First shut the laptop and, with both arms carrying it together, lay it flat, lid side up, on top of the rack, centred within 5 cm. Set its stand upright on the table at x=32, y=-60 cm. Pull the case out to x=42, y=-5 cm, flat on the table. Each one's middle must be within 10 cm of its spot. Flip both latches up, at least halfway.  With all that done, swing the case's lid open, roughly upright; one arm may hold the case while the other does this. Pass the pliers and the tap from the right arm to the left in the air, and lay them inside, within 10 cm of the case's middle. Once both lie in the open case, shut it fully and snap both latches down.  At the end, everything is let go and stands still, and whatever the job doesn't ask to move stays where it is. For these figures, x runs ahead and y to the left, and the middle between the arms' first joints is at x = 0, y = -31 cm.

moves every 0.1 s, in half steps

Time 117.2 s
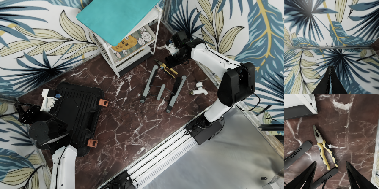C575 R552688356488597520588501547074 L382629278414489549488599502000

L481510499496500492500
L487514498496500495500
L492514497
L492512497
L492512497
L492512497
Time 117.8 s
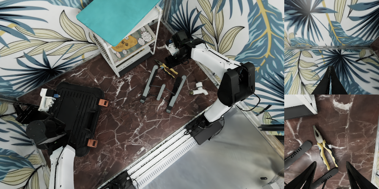C575 R552688356488597520588501547074 L381629278414490549490599501000

L492510497
L494510498
L497508501
L499506502
L499506502
L499506502
L499506502
L499504502
L499504502
L499504502
L499504502
L499504502
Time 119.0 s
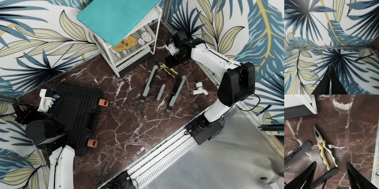C575 R552688356488597520588501547074 L381630277413491549490600500000

L499504502
hold
hold
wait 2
R497470498500500500494 L528508487498496492490
R496442495499498502494 L553518475497492483500
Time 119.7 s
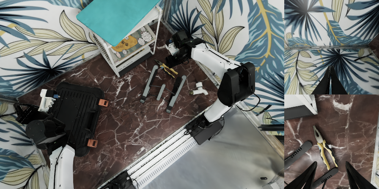C575 R552686357488597520588501547070 L381632277413494549492600499000

R493414493 L574526461496490478500
R499432487 L563514463498490482500
R487444465499494502477 L558516457499488483514
R476456446496488502477 L558528452496484481510
R464452435496484502488 L573542445492482476507
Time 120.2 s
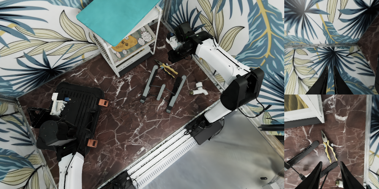C575 R549672355485596524587502550046 L394635273411505546504600497011

R471464449496488502500 L559528455495486482500
R465470448499486504487 L557526451497484483512
R459478443503484507487 L557534444495484482512
R446478430503480509493 L570542439493482478507
R460488442500486507500 L555530450494486484500
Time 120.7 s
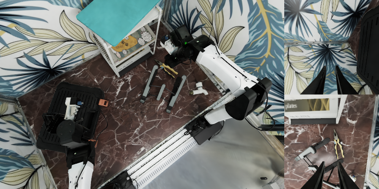C575 R540664345477594525580503561034 L408639267411516542516599496021

R458500448502486508489 L553536446496486485512
R451514448502484508489 L555546443494484484512
R439518437503480509494 L567552439492486483506
R447512453504484508500 L552538451494488487500
R447512457505486511491 L548540443493488488511
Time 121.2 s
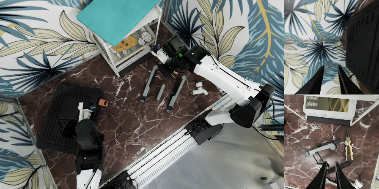C575 R530663335470592525571505570021 L420645262412526539526596495035

R445518456507486512491 L550548437493486488511
R436524445507482512495 L560552432493488488506
R449520458505484511500 L548540443493490493500
R450518464507486512494 L542538437493488496511
R447522460507486512494 L544540431493488496511
